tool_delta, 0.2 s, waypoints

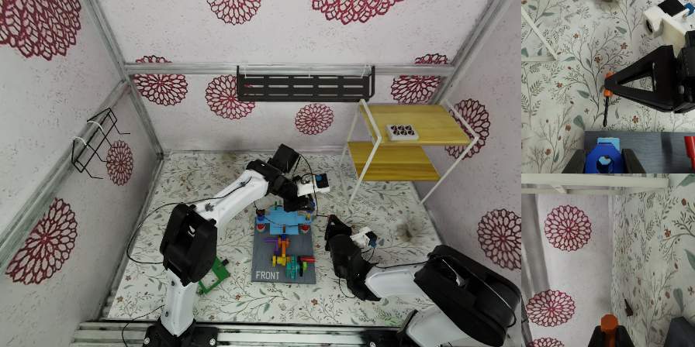R 233 714 404, 6 22 97, 1 98 -22, 10. L 148 645 418, 71 70 0, -3 3 -100, 24. Camera 833, -1 76 65, 100 1 0

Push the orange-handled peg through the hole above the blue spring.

R497494499503499502490 L498501502497502500476
